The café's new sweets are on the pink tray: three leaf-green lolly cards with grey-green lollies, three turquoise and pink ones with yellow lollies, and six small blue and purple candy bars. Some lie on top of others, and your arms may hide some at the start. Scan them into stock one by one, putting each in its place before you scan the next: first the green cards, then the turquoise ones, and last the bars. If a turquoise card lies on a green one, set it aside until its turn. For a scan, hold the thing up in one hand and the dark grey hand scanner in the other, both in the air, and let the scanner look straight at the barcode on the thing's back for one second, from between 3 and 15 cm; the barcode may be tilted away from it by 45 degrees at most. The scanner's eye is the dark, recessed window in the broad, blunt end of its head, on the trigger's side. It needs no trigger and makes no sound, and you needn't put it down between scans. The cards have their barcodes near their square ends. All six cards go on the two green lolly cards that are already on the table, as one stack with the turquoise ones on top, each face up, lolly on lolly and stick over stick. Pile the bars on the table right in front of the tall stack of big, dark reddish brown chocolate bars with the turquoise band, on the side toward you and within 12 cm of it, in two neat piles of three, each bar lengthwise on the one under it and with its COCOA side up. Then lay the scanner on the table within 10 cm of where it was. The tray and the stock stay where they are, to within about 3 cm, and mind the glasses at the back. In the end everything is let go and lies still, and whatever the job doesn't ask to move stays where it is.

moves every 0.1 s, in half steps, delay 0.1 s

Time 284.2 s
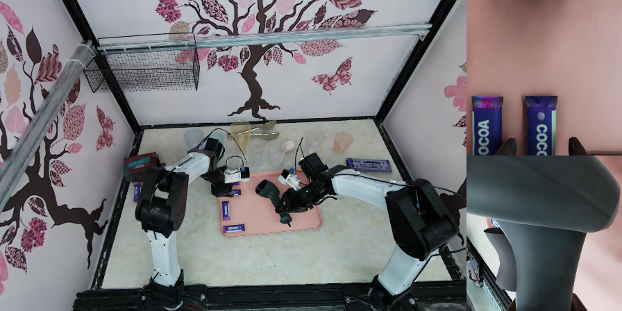C552 R531704343431571488568569525033 L490713370542591503509500400040

hold
hold
hold
L499508498498500501500
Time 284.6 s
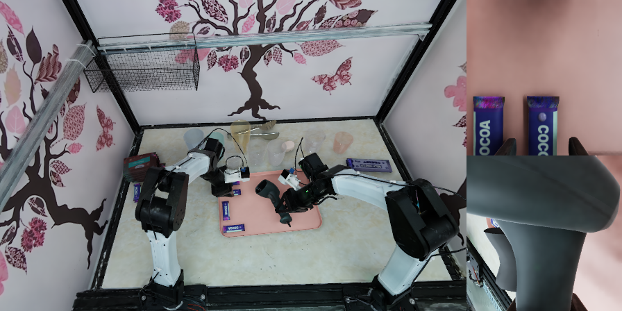C552 R531704343431571488568569525033 L490713370542591504509500400040

L499514498496498501500
L500512500
L500514500
L501512502
L501510502
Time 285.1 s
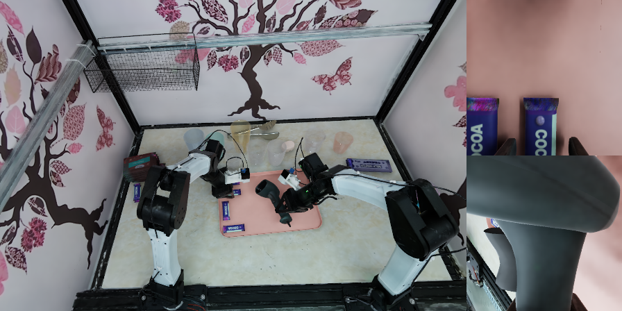C552 R531704343431571488568569525033 L490715370542591502510498401040

L501506502
hold
hold
hold
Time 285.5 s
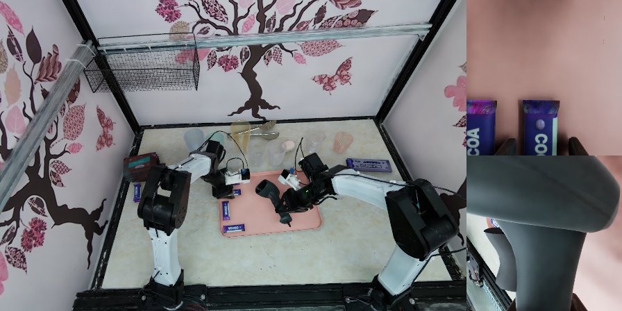C552 R531704343431571488568569525033 L490716370542591502510498401040

hold
L498500501499500503475
L498500501499500503475
L498500501499500503486
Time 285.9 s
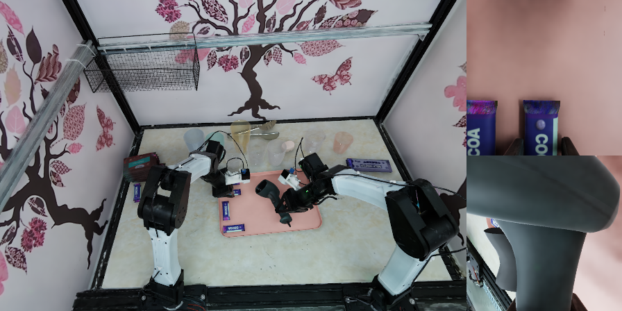C552 R531704343431571488568569525033 L490716370542591502510498401023

L498498501499498503493
L498498501499498503493
L498498501501500502493
L498484501
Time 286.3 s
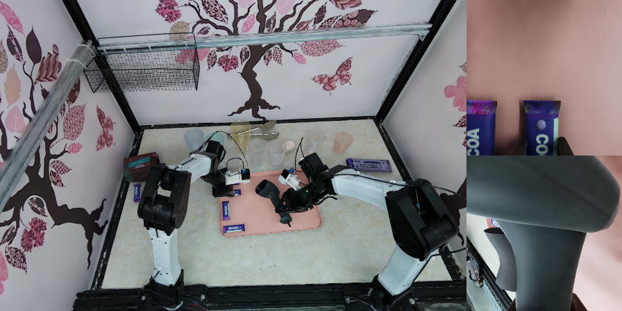C552 R531704343431571488568569525033 L490716370542591502510498401023

L498470501500500500490
L502452499500496494490
L504434500499492487490
L512428498499486477490
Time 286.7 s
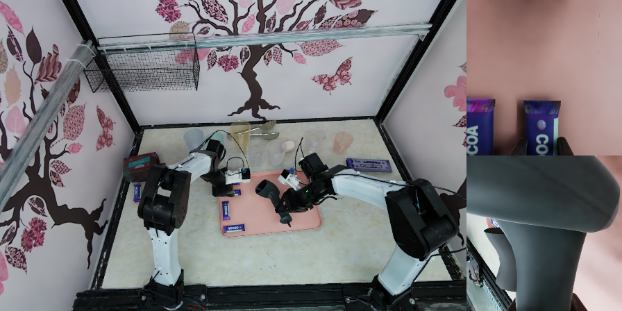C552 R531704343431571488568569525033 L490714368542591499512494401023

L520418496499482464490
L522416496500478455490
L520426490496476450490
L521434488493476449490
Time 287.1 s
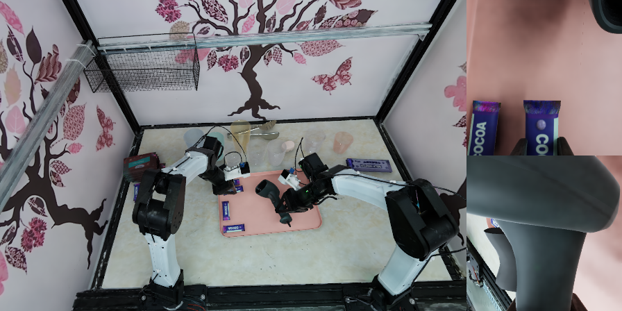C552 R531704343431571488568569525033 L492706367554584502520489403023

L525432492492476447490
L528428495493478445490
L527424498493478445490
L526422496493480443490
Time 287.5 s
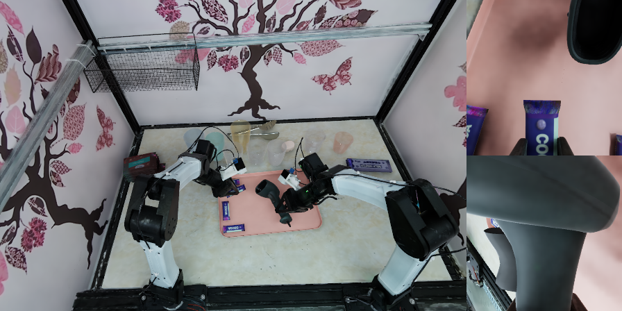C552 R531704343431571488568569525033 L495701364569572503528476407023

L526420496493480443490
L525418497493482443490
L525416497493484443490
L523416499495486442490
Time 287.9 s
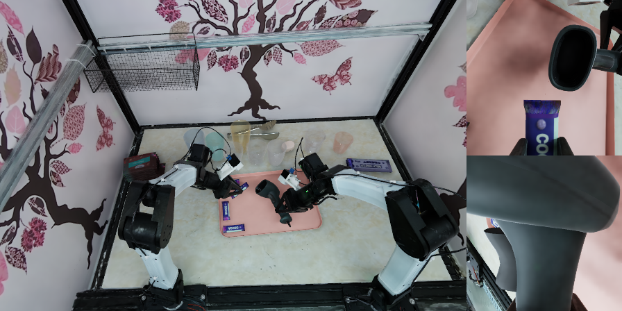C552 R531704343431571488568569525033 L498695362583556506532461414023

L521416498495488442490
L517420500497490448490
L511422502502492454490
L507430506508496467490
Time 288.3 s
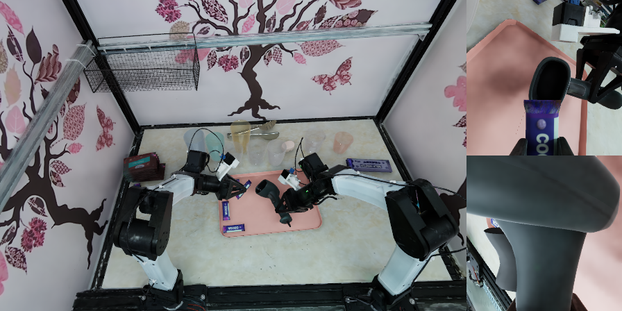C552 R531704343431571488568569525033 L501691361592538509530446421023

L503440507512500476490
L499448509515502483490
L497458503515502488490
L494462502515502490490
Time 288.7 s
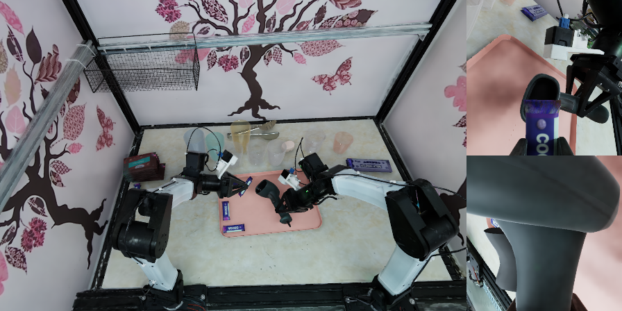C552 R531704343431571488568569525033 L502688361594533510528443423023

L494464502515502490490
L496470500514502492490
L497482499509502496490
L499494498
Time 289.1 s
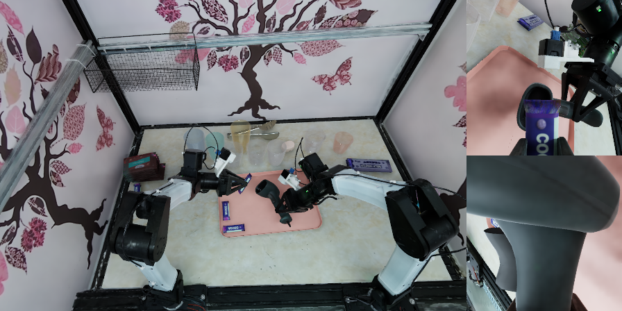C552 R531704343431571488568569525033 L502683362595528511525447419023

hold
hold
hold
hold
hold
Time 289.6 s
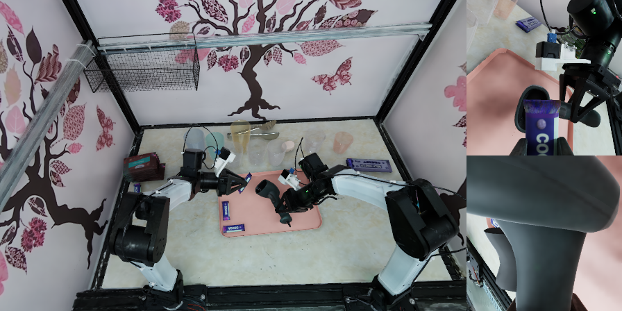C552 R531704343431571488568569525033 L502683362595528511524447419023

hold
hold
hold
hold
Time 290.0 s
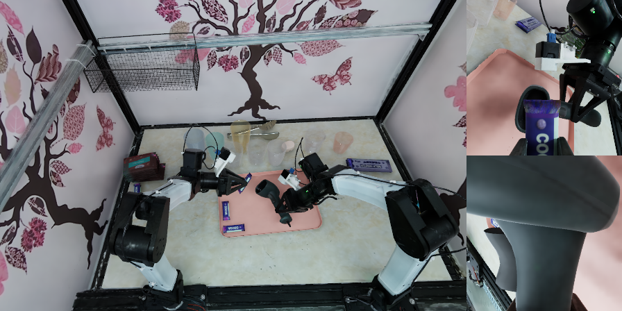C552 R531704343431571488568569525033 L502683362595528511524448418022

hold
hold
hold
hold
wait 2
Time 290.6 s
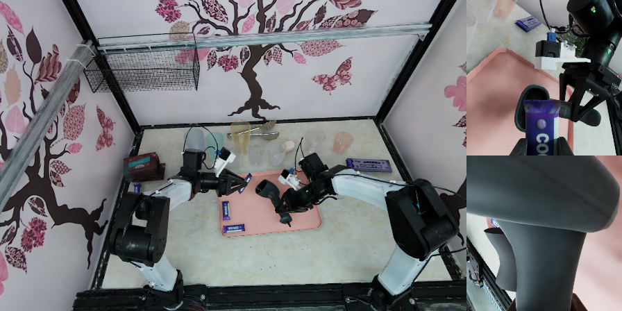C552 R531704343431571488568569525033 L502683361595528510524447419023

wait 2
L478504504496496506490
L458508508490492513490
L433512511486486520490
L422508513485484527490
L436508506486488525490
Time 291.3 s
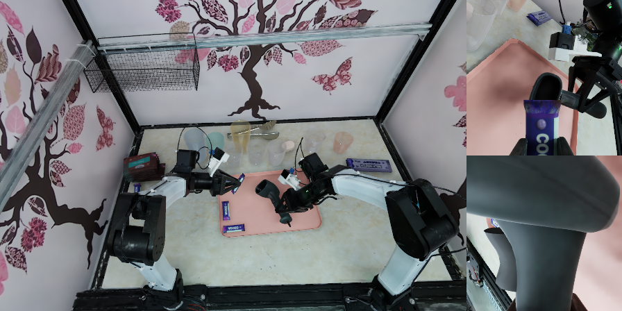C552 R531704343431571488568569525033 L493685364592536515534444424023

L434514500482490526490
L428520496479490530490
L433518498480490527490
L428524498479486528490
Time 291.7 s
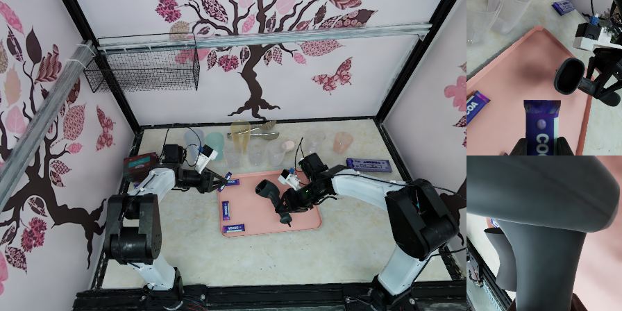C552 R531704343431571488568569525033 L481685366585548520547445431023

L425532495475486529490
L432530496477486524490
L426528503478484526490
L423530502478482526490
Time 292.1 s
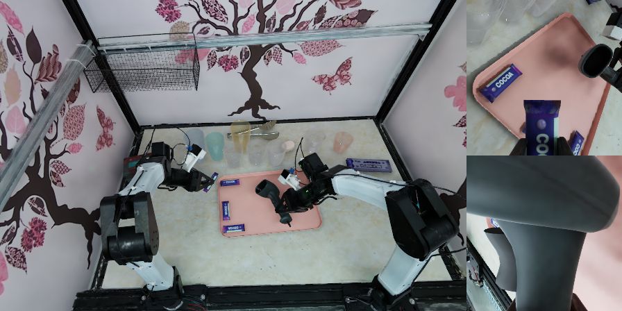C552 R531704343431571488568569525033 L470688366577560523560447440023

L431528503480484525490
L424528504480480525490
L422528505480480525490
L429526504481480522490
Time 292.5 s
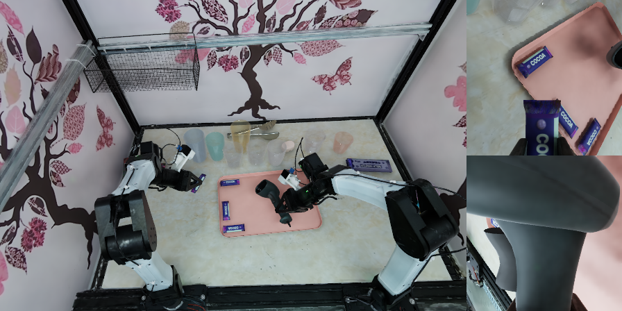C552 R531704343431571488568569525033 L458690367566570526572451450022

L423526506482478524490
L420526505482476524490
L428524507483476522490
L422524509483474522490
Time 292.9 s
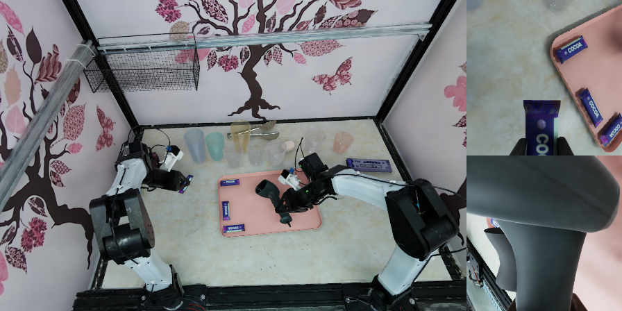C552 R531704343431571488568569525033 L445692368554579530582458461023

L418526510483470524490
L425524510486472520490
L418524510487470522490
L413524514490468523490
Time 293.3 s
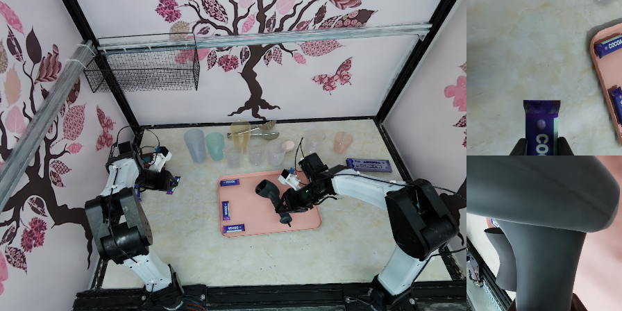C552 R531704343431571488568569525033 L435695368542585531590465474023

L421520518491472521490
L414520521494470522490
L410520522497468525490
L418518521498470522490
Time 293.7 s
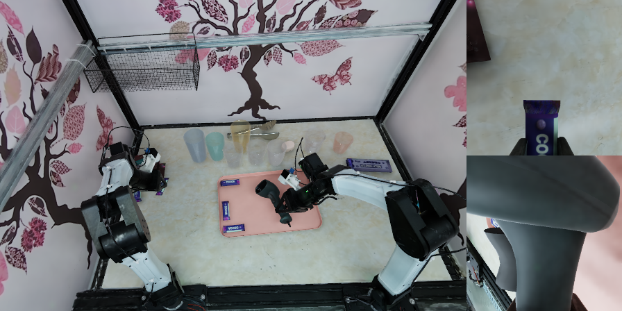C552 R531704343431571488568569525033 L423697369528590534596475487023

L412518522501468523490
L408520523501466523490
L414520521502468521490
L414522521502468521490
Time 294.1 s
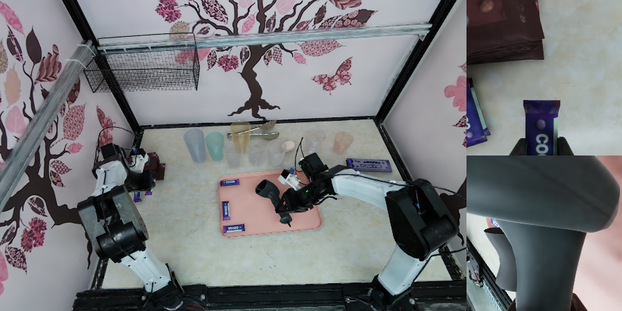C552 R531704343431571488568569525033 L409699371512592538599486503023

L418522521502468521490
L422524520501470519490
L442520516501478514490
L452524514502482512490
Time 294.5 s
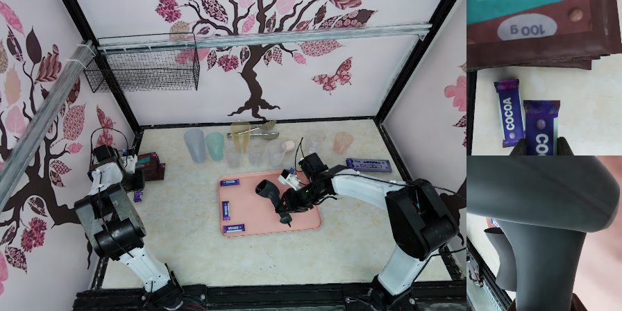C552 R531704343431571488568569525033 L401701372501592539599493513023

L460526513502484510490
L464534512501484508490
L468538506498486507490
L476532505498488505490
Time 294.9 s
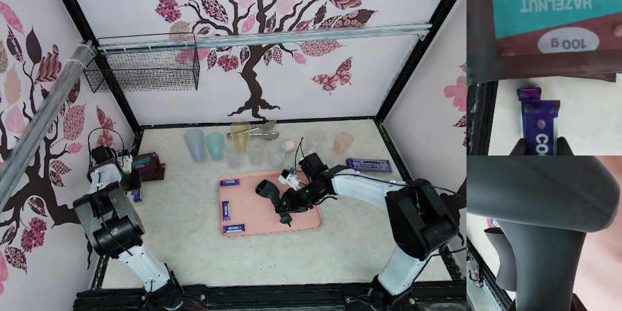C552 R531704343431571488568569525033 L397703373496591540599497517023

L481530505500490504490
L485530506499492503490
L488536502498492501490
L488538502498492501490
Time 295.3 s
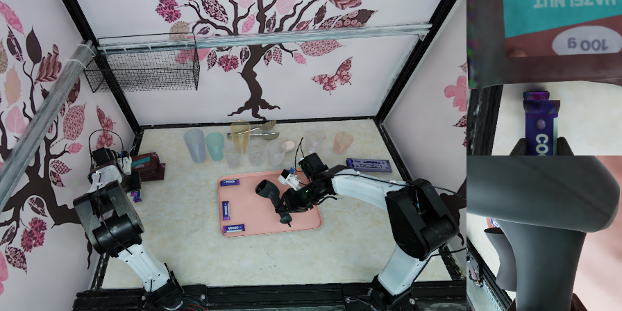C552 R531704343431571488568569525033 L395705373494591540598498518023

L490534502498492501490
L490526502498492501490
L491520504498494501490
L491518504498494501490
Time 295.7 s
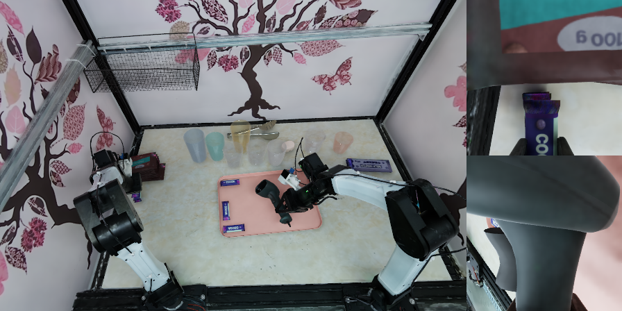C552 R531704343431571488568569525033 L395707373494591540598498519023

L490518502498494501490
L490518502498494501490
L492516501
L496510500
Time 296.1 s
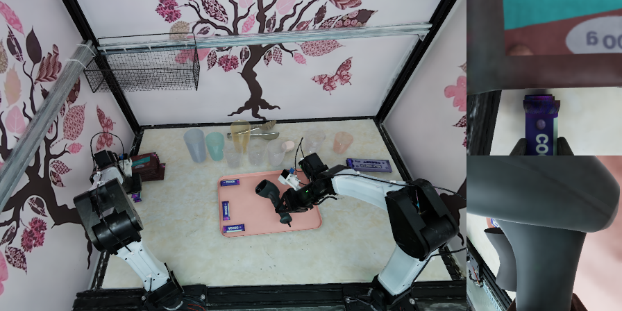C552 R531704343431571488568569525033 L394709374493592540598499521023

L497504499
hold
hold
hold
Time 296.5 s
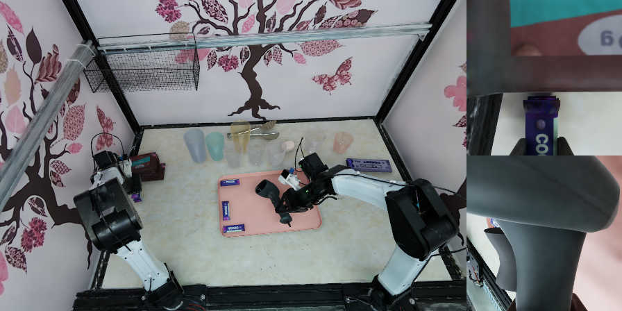C552 R531704343431571488568569525033 L394710374492591540598499522023

hold
L502500499500500500518
L502500499500500500518
L502500499500500500513
hold
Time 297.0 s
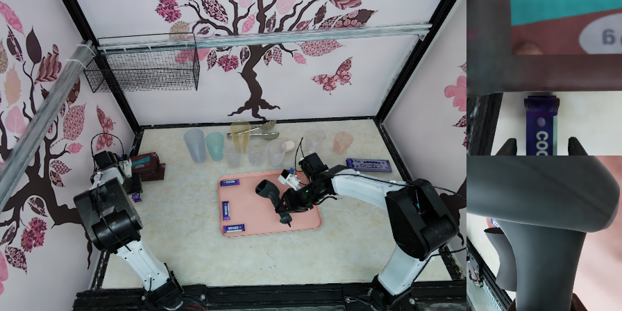C552 R531704343431571488568569525033 L394710373492592539598499522039

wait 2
L503484501
L503468501
L516456496498508501500
L527440492498514501500
L548438486498528501500
